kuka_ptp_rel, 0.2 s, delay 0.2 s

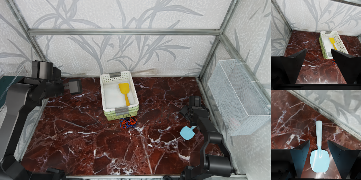R joints -9 87 51 -31 20 39, 315 -415 66, 32 -40 -86, -79 -62 0, 50. L joints -12 79 104 -69 -4 -14, 336 247 357, 71 -8 -70, 2 -99 13, 71. Camera -122 -55 887, 64 0 -77, -1 -100 0

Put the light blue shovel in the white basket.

R: PTP_REL {A1 -0.24, A2 0.87, A3 -1.38, A4 2.32, A5 -0.10, A6 -0.25}
R: GRIP(49.9)
L: GRIP(70.4)
